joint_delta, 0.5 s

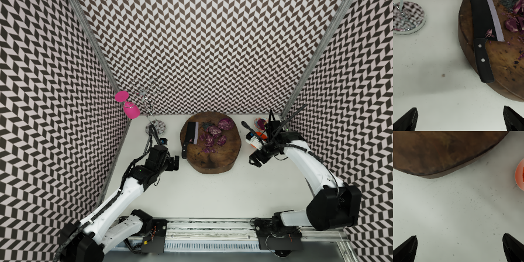R joints 7 80 69 -62 -10 -33, 292 -238 163, 23 20 -95, 66 -75 0, 93. L joints -27 55 41 -29 -12 -15, 283 206 170, 71 -13 -69, -13 -99 5, 93. Camera -112 46 882, 62 2 -78, 1 -100 -2

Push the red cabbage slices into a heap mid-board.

R493480496490489492501 L500500500500500500501
